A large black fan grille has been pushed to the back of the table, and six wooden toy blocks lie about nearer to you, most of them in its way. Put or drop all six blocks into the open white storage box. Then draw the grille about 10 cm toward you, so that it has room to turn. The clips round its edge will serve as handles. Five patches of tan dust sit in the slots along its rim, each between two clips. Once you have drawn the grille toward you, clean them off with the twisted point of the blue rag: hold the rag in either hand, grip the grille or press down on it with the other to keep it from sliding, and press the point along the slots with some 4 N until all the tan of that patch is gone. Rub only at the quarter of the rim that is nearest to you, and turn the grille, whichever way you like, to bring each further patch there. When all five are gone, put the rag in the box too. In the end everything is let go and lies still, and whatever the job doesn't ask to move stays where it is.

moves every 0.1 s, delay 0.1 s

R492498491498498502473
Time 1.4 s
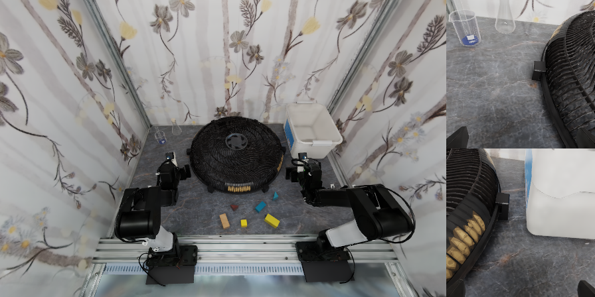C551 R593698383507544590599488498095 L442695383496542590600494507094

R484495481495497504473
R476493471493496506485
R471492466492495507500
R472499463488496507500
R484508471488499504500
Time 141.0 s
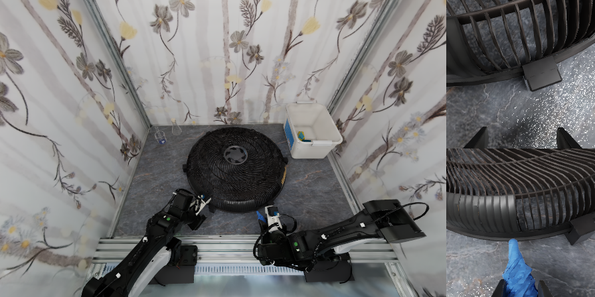C551 R540701316473556579596513524026 L476708321538584538569501428060

L501497507503466497500
L497494513504466496500
L495492516506469495500
L497490518507472494500
L499488519508474493500
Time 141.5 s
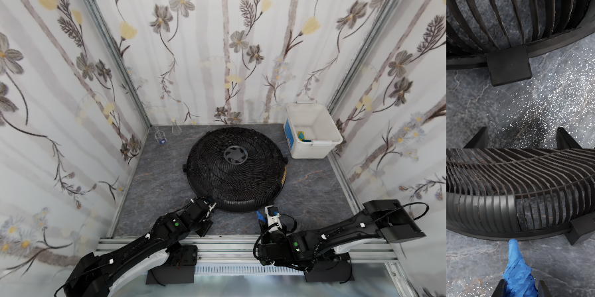C551 R540701316473556579596513524026 L480712316529588539579501438060

L502487518508476493500
L503486518508477493500
L505484518509477492500
L505482520510478491500
L504480522510480490500
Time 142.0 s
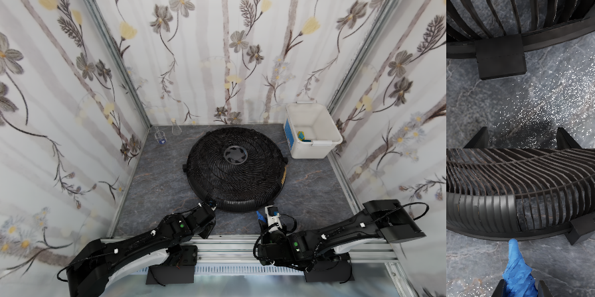C551 R540701316473556579596513524026 L481714314523589539582504443060

L502479523510481490500
L502479523510482490500
L502480522510483491500
L502480522509483491500
L501483518508485492500
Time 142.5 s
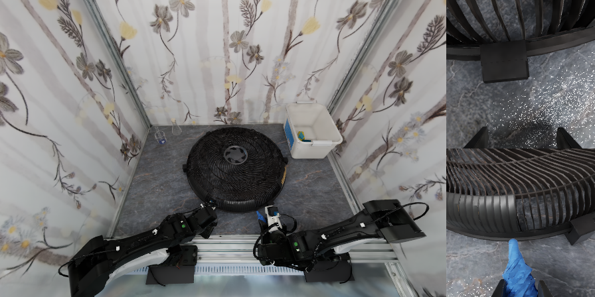C551 R540701316473556579596513524026 L482713316523588542585504447060

L500488513506488493500
L497494508503490495500
L497498504501493497500
L497501501499496499500
L499502499
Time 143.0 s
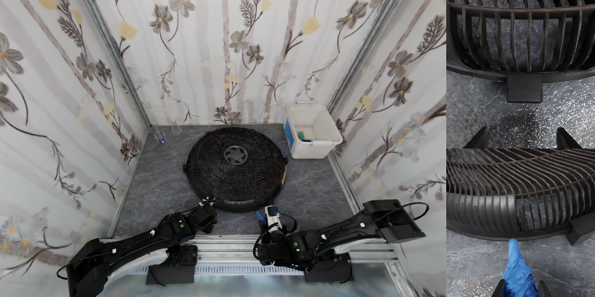C551 R540701316473556579596513524026 L483709321523583550590501457060

L499502499
L499502498
L500502498
L500502498
L500502498
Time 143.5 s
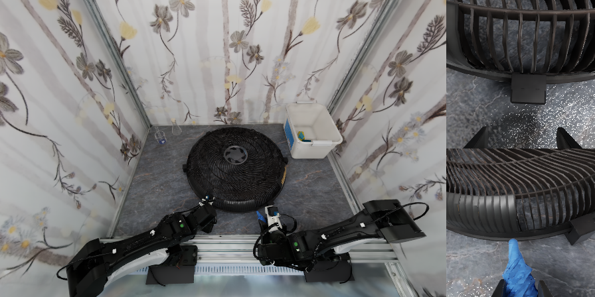C551 R540701316473556579596513524026 L482709321523583551591500458060

L500501498
L500502498
L500502498
L500502498
L500501498
hold
L500501499
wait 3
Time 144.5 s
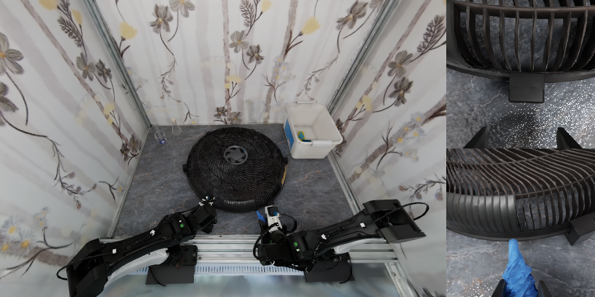C551 R540701316473556579596513524026 L483709321524583550591500457060

L504504506
L508507512
L512508519
L514505524
L517498525504501496500
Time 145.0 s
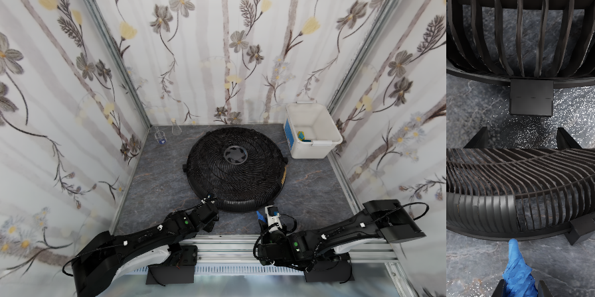C551 R540701316473556579596513524026 L482715323518587546591504458060

L519491525506501494500
L518489520506502494500
L514490516505501495500
L510492511503501496460
L508493508503500497460
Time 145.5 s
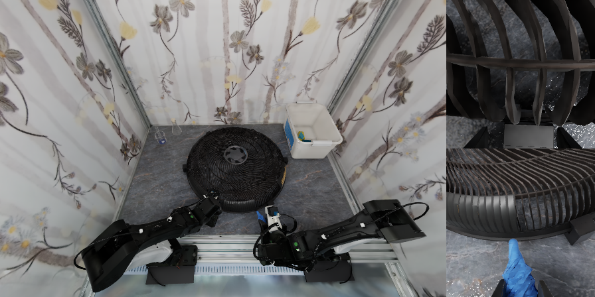C551 R540701316473556579596513524026 L486714328520585548591502458051

L506494507502500497460
L505494506503499497474
L505494506503499497474
L505494506503499498474
L502494504503502498490
L500494502502505498490
L495494504502509498490
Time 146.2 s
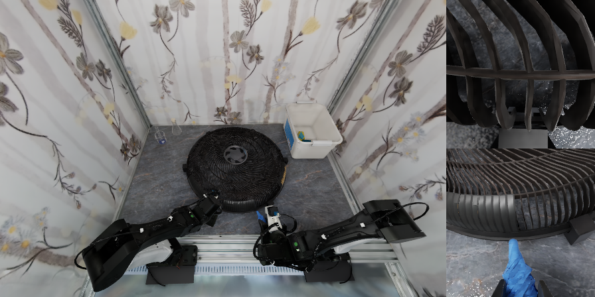C551 R540701316473556579596513524026 L486714328522585548590501457027

L490495506503512499490
L488496507503515499490
L489496508503518499490
L490495509503519498490
L491495509503520498490
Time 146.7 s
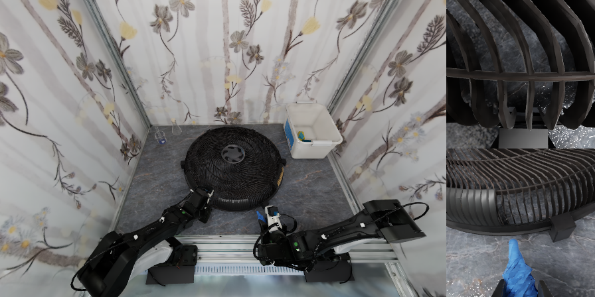C551 R540701316473556579596513524026 L478713332526586545586500450027

L492495510504521498490
L493494511504522498490
L494494513504524498490
L495494515504525498490
L496494515505526498490
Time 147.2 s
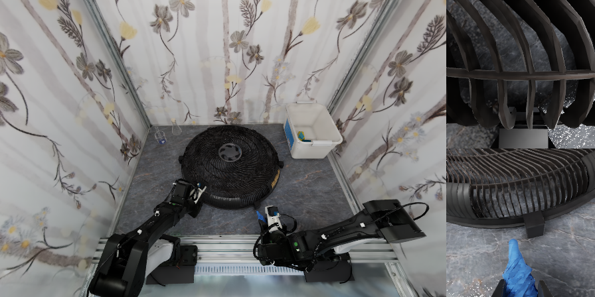C551 R540701316473556579596513524026 L468713338531586542581500441027

L496494515505527498490
L496494516505528497490
L496494517505529497490
L496494519505530497490
L496495520504531497490
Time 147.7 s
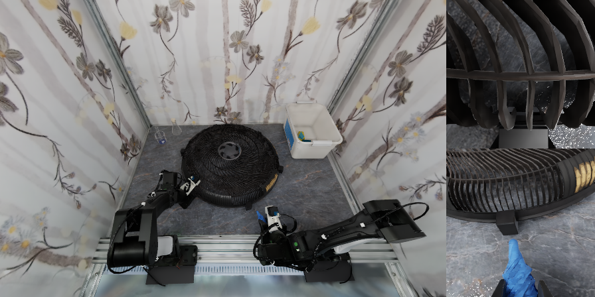C551 R540701316473556579596513524026 L460713346536586537571500430027

L495495523504532496490
L495495524504532496490
L496496524504532496490
L499496523503532496490
L501496522503531495490
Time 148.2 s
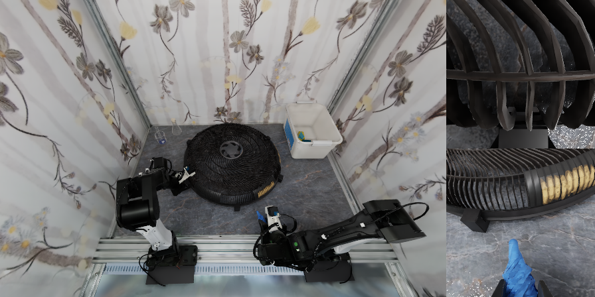C551 R540701316473556579596513524026 L450713362545586525550500413027

L502496521503530495490
L503497519502528495490
L505497518502527495490
L508497508502522494490
L509497506501520494490
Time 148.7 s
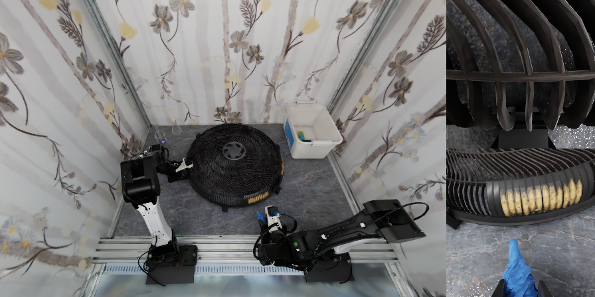C551 R540701316473556579596513524026 L446713375549586514528500404027

L510497505501518494490
L509497508501518494490
L510498502501514494490
L511498500501513494490
L512499499500513494490
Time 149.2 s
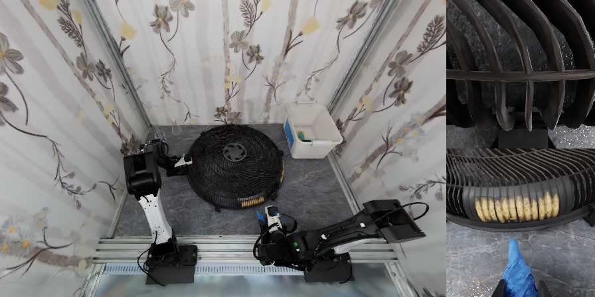C551 R540701316473556579596513524026 L444713379550586509517500402027

L511499502501513494490
L512500502501512494490
L513500499501511494490
L512500500500509494490
L512501501499508494490
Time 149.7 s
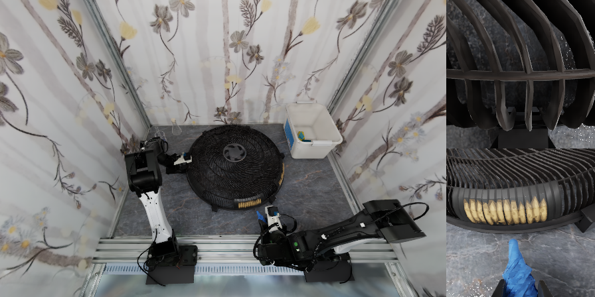C551 R540701316473556579596513524026 L443713382551586506512500401027

L513501500499507494490
L514501497499507494490
L514502495499506494490
L514501494499506494490
L514501494499506494490
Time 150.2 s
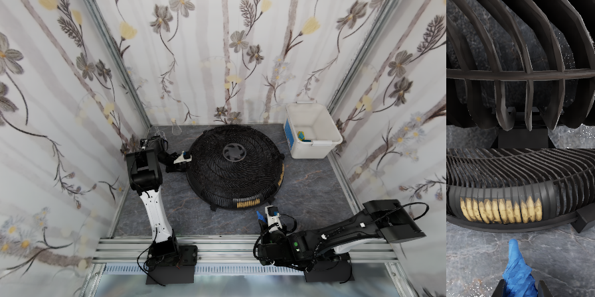C551 R540701316473556579596513524026 L442713384551586506510500401027

L514501494499506494490
L514501494499505494490
L514501494499505494490
L513501494499504495490
L511501495499503495490
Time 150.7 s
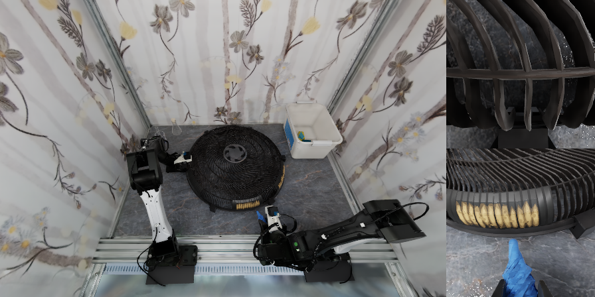C551 R540701316473556579596513524026 L443714384552585504507500400027

L508501496499501496490
L504501497498499497490
L501501497498498498490
L500501498498498499490
L500501498498498500490
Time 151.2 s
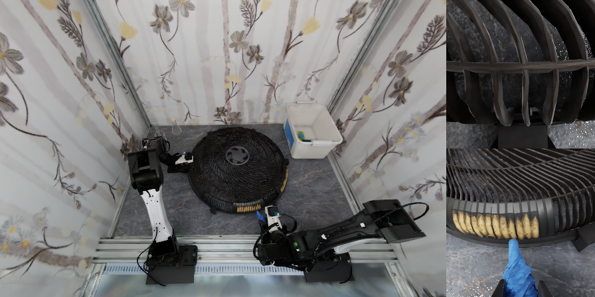C551 R540701316473556579596513524026 L446714383556583502504500400027

L499501498498498500490
L499501498498498500490
L499501498
L499501498
R511499504499498500490 L498500499
R523499510499496501490 L498500499
R517501516499496501490 L498500499
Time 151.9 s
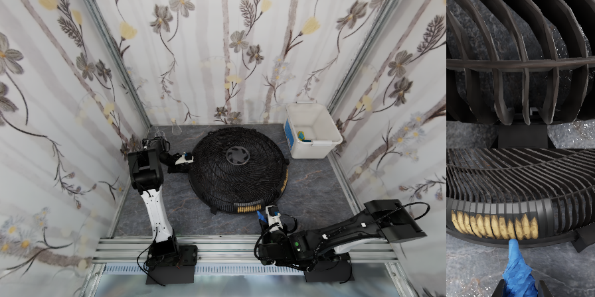C551 R544701316472555579596513525026 L446714383556583502504500400027

R502504517499497500490 L498500499
R488508513499497499490 L498500499
R485509509498496500490 L498500499
R486508506497495501490 L498500499
R486506505497496502490 L498500499
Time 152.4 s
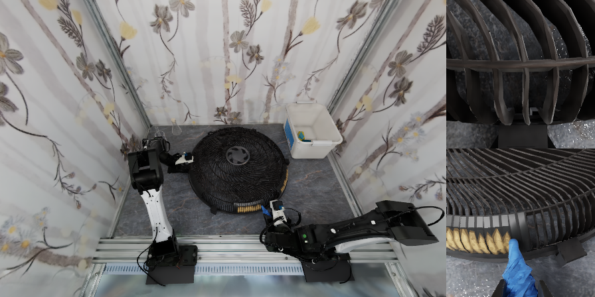C551 R547702323474554580596511525026 L446714383556583502504500400027

R486505501496496503490 L499500498
R486504498496496503490 L500501497
R486504495495496504490 L501501497
R486504496496497503490 L501501497
R483505495496498503490 L501501497
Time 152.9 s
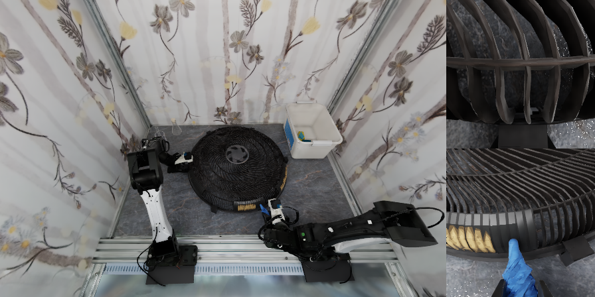C551 R546703324473554580596510526026 L445714383556583504506500400027

R479505493496499503490 L501501497
R474504490495500504490 L501501496
R471502487495500505490 L501501495
R469498488495501506490 L501501495
R469496490495502507490 L501501495
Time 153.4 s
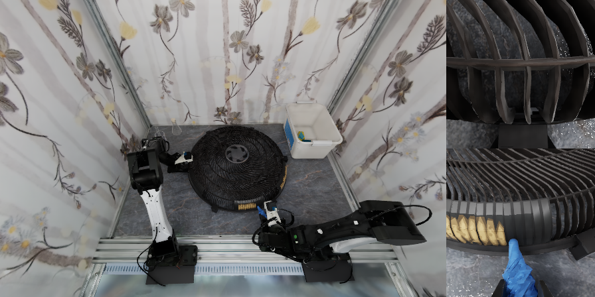C551 R541706322476555580597506525026 L446714384556583504507500400027

R470495493496503507490 L501501496
R471496496496503506490 L500501496
R472496498497503505490 L500501496
R470495499498503505490 L500501496
R468493498498504507490 L501501496
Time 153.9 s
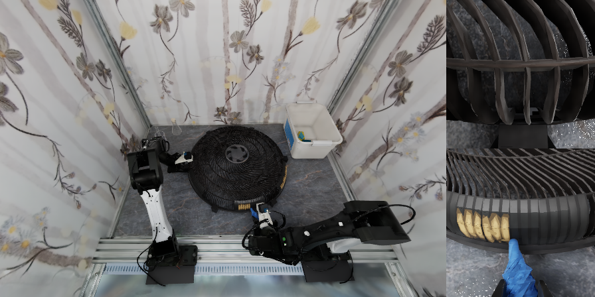C551 R534706321477556579597506523026 L446714384556583504507500400027

R466491499498504508490 L500501496
R469491500499504507490 L500501496
R473492502499504506490 L500501496
R477493504500504505490 L500501496
R480493505500504505490 L500501496
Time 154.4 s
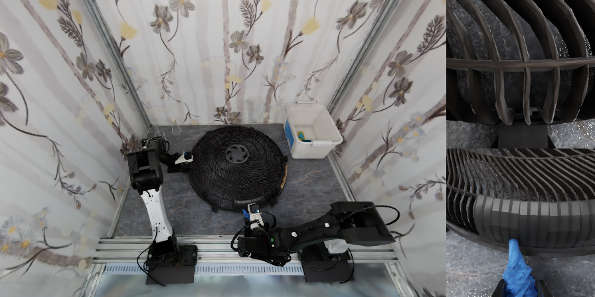C551 R525705319477557579597509522026 L446714384556583504507500400027

R484496506500504504490 L500501497
R485497507500504503490 L500501497
R487498507500504503490 L500500497
R487498508500504503490 L500501497
R488499508500504503490 L500500497
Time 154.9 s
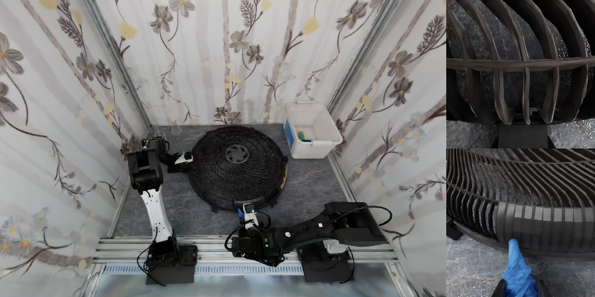C551 R520704319477557579597510521026 L446714384556583504506500400027

R489498508500504503490 L500501497
R490498507500504504490 L500500497
R490497506500504505490 L500500497
R490497506500504505490 L500500497
R500500500500500500490 L500500497
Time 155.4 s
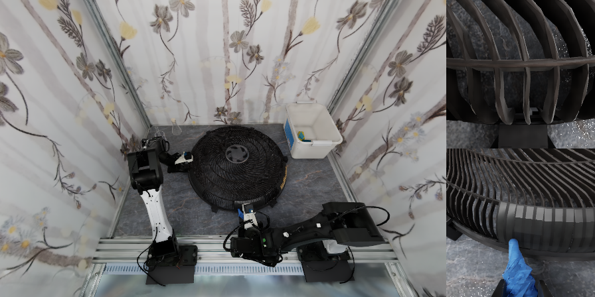C551 R520705319479557579598509520026 L446714384556583504506500400027

L500500497
L500500497
R500500502 L500501497
R500500502 L500500497
L500500497
L500500497
L500500497
L500501497
L500501497
L500500497
L500500497
R502495494 L495496511504496501534
R504491488 L489492525509492502534
R504491490 L489492526510492502529
R506488482500502504490 L483492529512492502500
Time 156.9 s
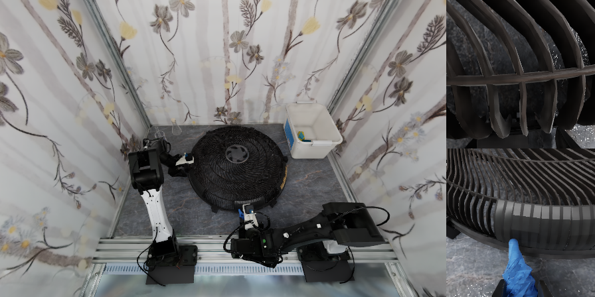C551 R521704318479557579598507520026 L447714380556583498504496400059

R508486476500504508490 L480493524510492501500
R512487480500503507490 L474490520509493501500
R516488490500502506490 L469488518509493501500
R521490500500502504490 L462483517508493501500
R526494503501500502490 L458481517508492501500
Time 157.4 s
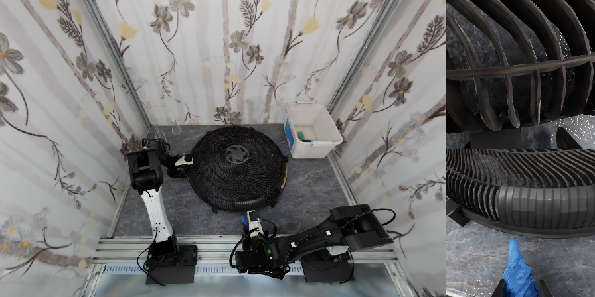C551 R525702312476556579597514520026 L445712378557582495502493400060

R527497503 L462480507507488502500
R525497503501498501490 L469482496506484502500
R521497502 L480485487507479503500
R518497502501497500490 L487481489512476505500
R514497501501497500490 L488480499516475507500
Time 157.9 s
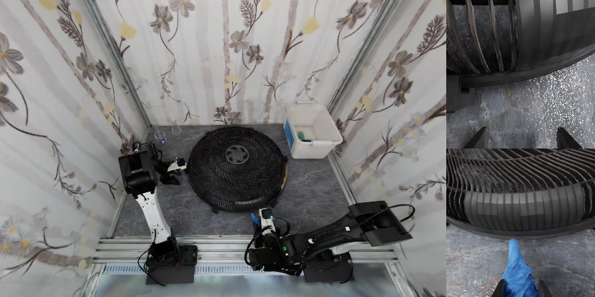C551 R536701314475556579597514520026 L442710361560579490510480402060

R513497501501497500490 L488484507519474509500
R512498501501497500490 L489489510519472509500
R512498501501497499490 L492491508518471508500
R508498500501497499490 L486490522518475507500
R505498500 L487489525519475507500
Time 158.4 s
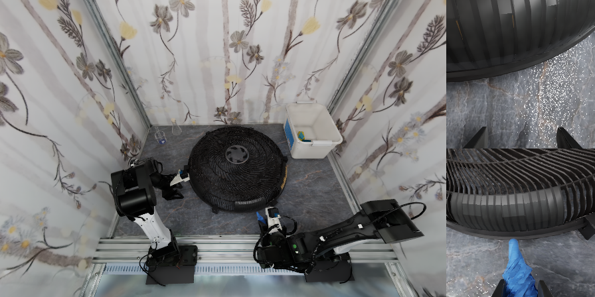C551 R541701314473555579596515523026 L448708345557582501529481406060

R504499500 L491490522518474507500
R505500500 L499489510517472506500
R504499500 L493486522518476506500
R502499499 L496485526518476506500
L501487524518475505500
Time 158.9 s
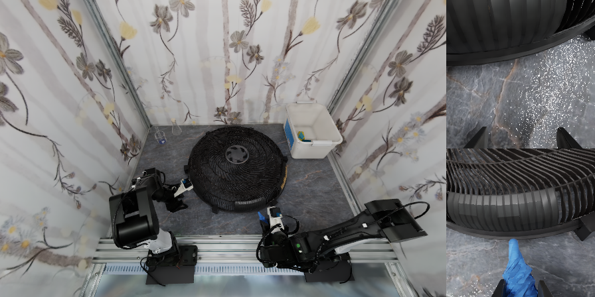C551 R542701315472555579596515524026 L453709335551585512546484412060

L508488514517473505500
L501484525518476504500
L502483530518474503500
L507484529517472502500
L517484520517471501500
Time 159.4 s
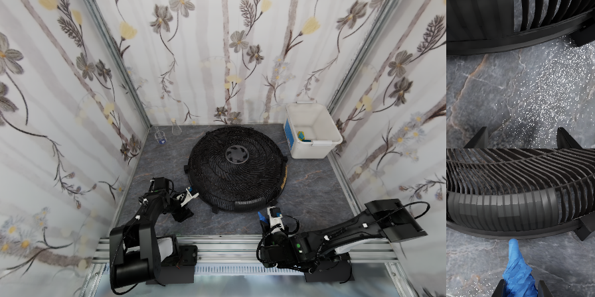C551 R542701315472555579596514524026 L462711324543588518559488420060

L509480528518474499500
L511478532518471498500
L517479531517468497500
L528481524517468496500
L520475533519469493500
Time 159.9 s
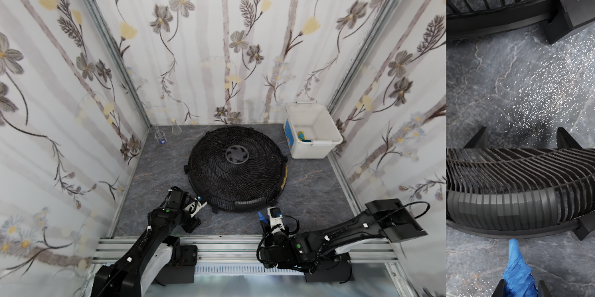C551 R542701314472555579596514524026 L469714316532592523567496426060

L520473538518466489500
L522474538517466488500
L531474534518471486500
L532473535518471484500
L532471538519472481500
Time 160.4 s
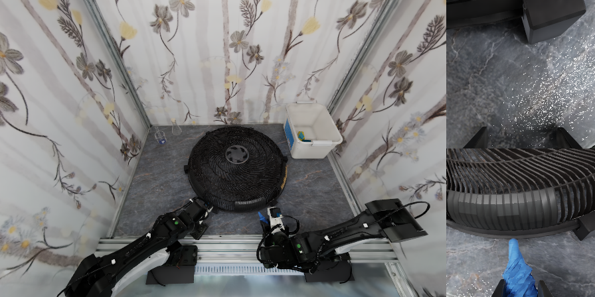C551 R542701314472555579596513524026 L474715313520593531576506435060

L530472537517475481500
L530473534516478480500
L531473532515480480500
L533474530514481479500
L535475528513482479500
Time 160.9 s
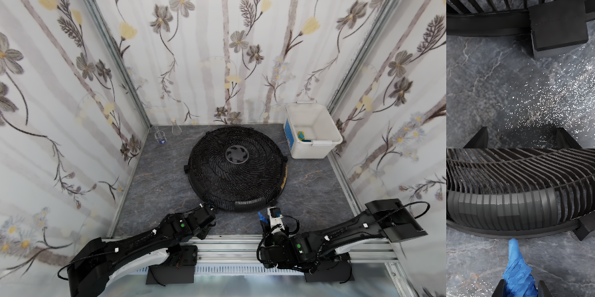C551 R542701314472555579596513524026 L476715314513591540583512446060

L536475527512483478500
L535476527512484478500
L533476526511485478500
L532476526511487478500
L532476526510488477500
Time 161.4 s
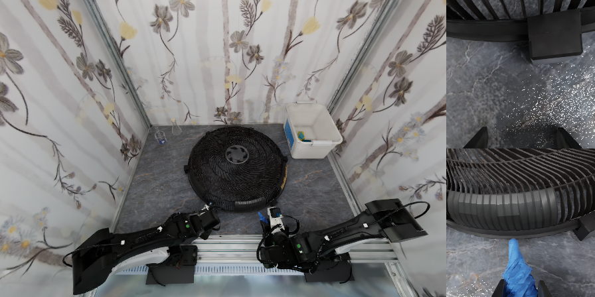C551 R542701314472555579596513524026 L478715315510590542586514451060

L532476526510489478500
L532476526510489478500
L532476525510490478500
L531477524510492479500
L528479521510494482500
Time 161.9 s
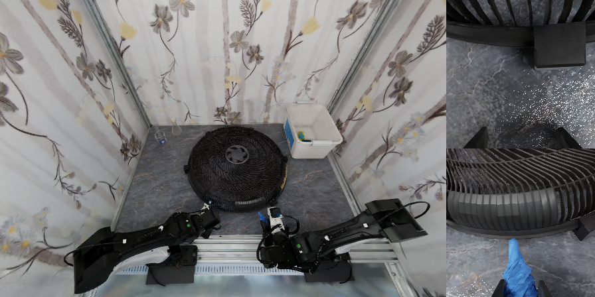C551 R542701314472555579596513524026 L479714317512589544590510457060

L525482517509497485500
L520486513507499489500
L516490510505500492500
L512493507504501494500
L508495505503501496500
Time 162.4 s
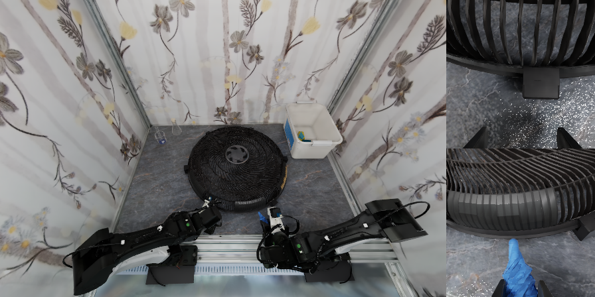C551 R542701314472555579596513524026 L485710320520585549592502460060

L504498503
hold
hold
L498502499
L498502499
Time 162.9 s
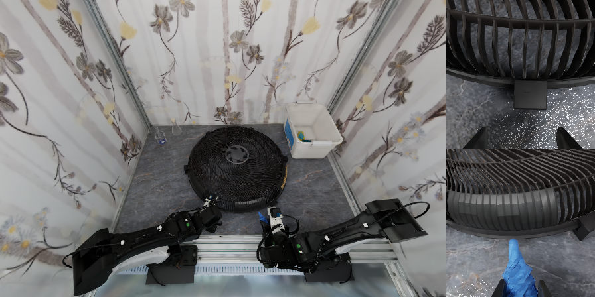C551 R542701314472555579596513524026 L486709321523583551592500460060

L498502498
L498502498
L498502498
L498502498
L498502498
L498502498
L498502499
L498502499
L499502499
L499502499
L504505503
L510508507
L513509514
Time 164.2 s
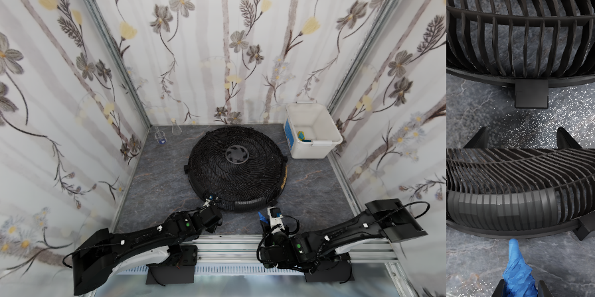C551 R542701314472555579596514524026 L487710321522583551591501460060

L514507521
L515500523502499496500
L519494522503501494500
L520491517503502493500
L519491514502502494500
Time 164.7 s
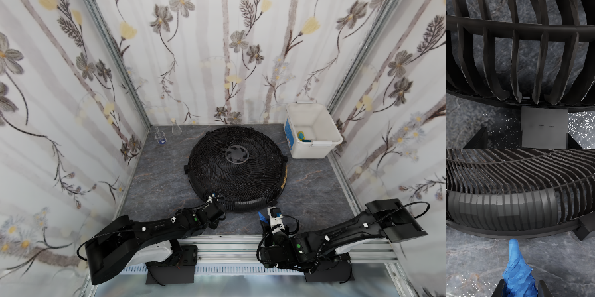C551 R542701314472555579596514524026 L487714327516585550592505462060

L516492510501502495460
L513493507500502495460
L511494505500501495460
L509495505501500496474
L509495505501500496474
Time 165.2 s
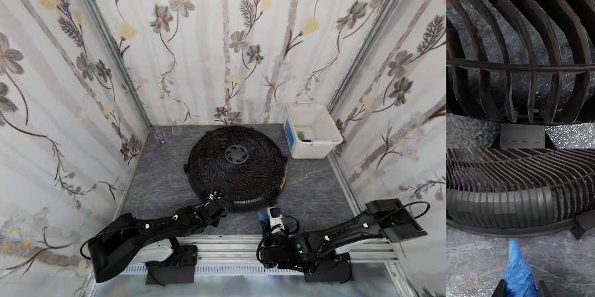C551 R542701314472555579596514524026 L489714328519585550592503460027

L509495505501500496474
L506495502501503497490
L502494500500506497490
L496495502500510497490
L490495504501513498490
L486496506502515499490
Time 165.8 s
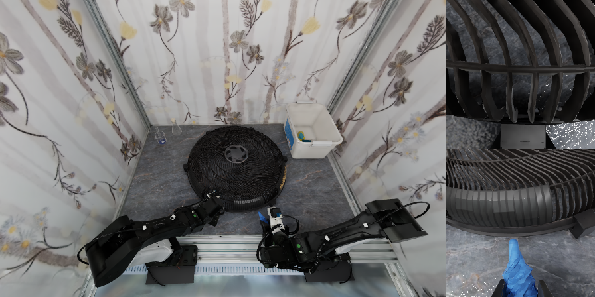C551 R542701314472555579596514524026 L486713329522585548590501457027

L487497506502518499490
L488497507502519499490
L490496507503521499490
L491496508503522498490
L492496509504523498490
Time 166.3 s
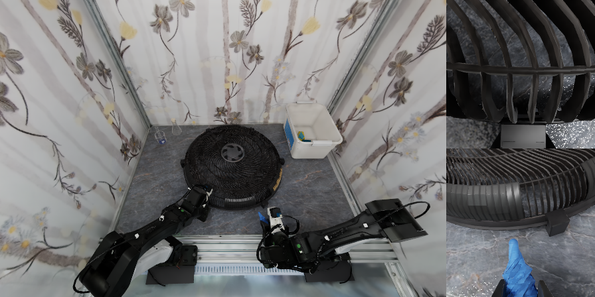C551 R542701314472555579596514524026 L477713333526585545586500450027

L493495510504524498490
L495495511504525498490
L496494513504526498490
L496494514504527498490
L496495515504528498490
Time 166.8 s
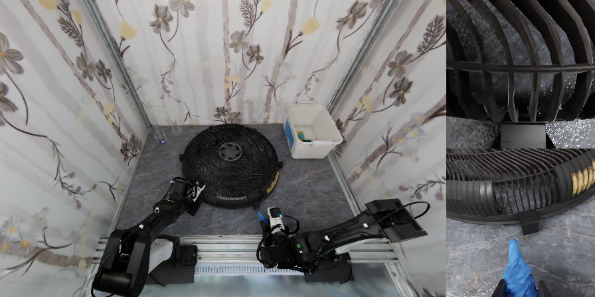C551 R542701314472555579596514524026 L467713340532585541579500439027

L495495515504529497490
L495495516504530497490
L495495517504531497490
L495495519504532497490
L495495521504532497490
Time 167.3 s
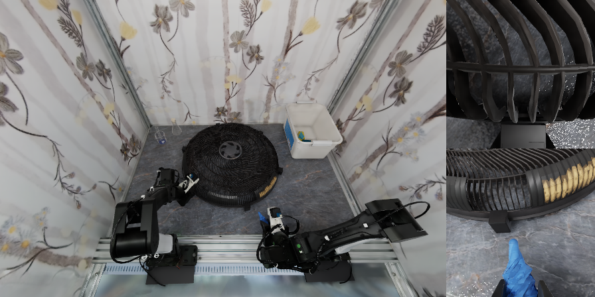C551 R542701314472555579596514524026 L457713350539586534566500425027

L496495523504533496490
L496496523503533496490
L498496523503533496490
L500497522502532495490
L502497520502531495490
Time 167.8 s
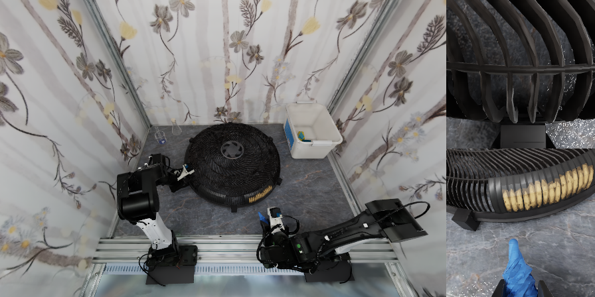C551 R542701314472555579596514524026 L448713365546586523544500410027

L504497518502529495490
L508497506501523495490
L510497505501521495490
L510498505501520494490
L509498509501520494490
